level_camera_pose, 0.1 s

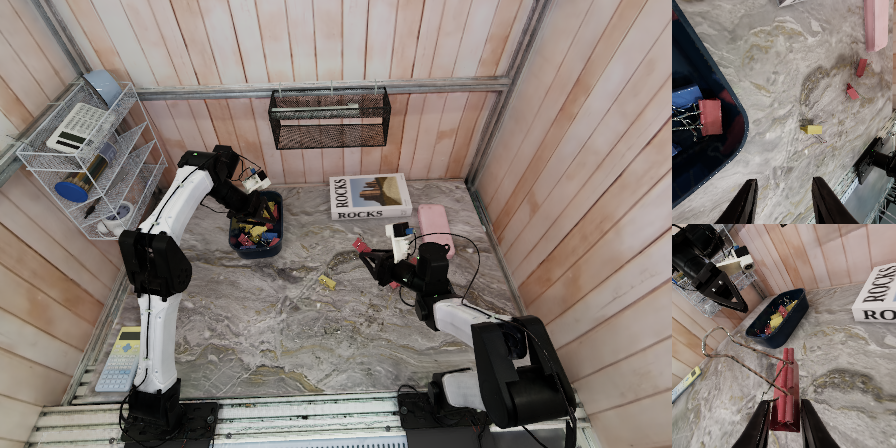R 66 693 469, -76 21 62, 63 50 60, 21. L -201 687 579, 60 80 0, 76 -58 -30, 37. Camera 857, -1 77 64, 100 2 0
R516673367424521562563550560021 L450672395560580500576442470037

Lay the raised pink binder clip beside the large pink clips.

R521684359419534549557565550004 L442679400546588507583459462037
